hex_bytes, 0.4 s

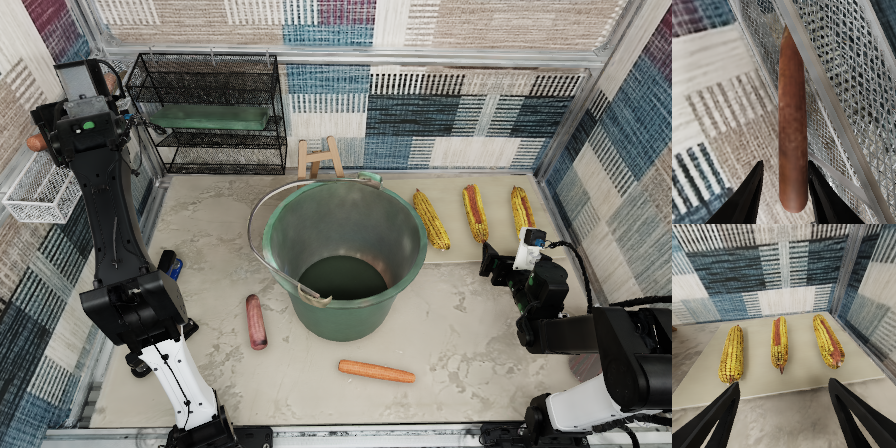R 402 768 532, 2 23 97, 100 6 -4, 93. L -498 466 556, -87 36 34, 19 87 -45, 43. Camera 885, 1 79 62, 100 -1 0

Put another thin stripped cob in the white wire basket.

80080080080080080000084A8366018028297AD88B
